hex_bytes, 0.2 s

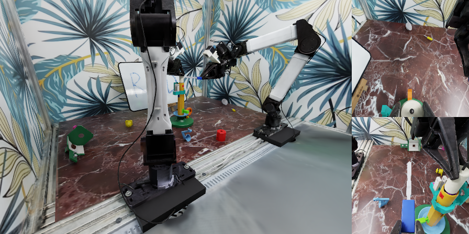R 130 95 768, -82 39 -43, -48 -4 88, 13. L 24 82 793, 63 47 62, 71 -2 -71, 22. Camera 349, 0 36 93, 100 0 0

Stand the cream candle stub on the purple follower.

800800800800800800FFF7EC8068128048057F7FFF
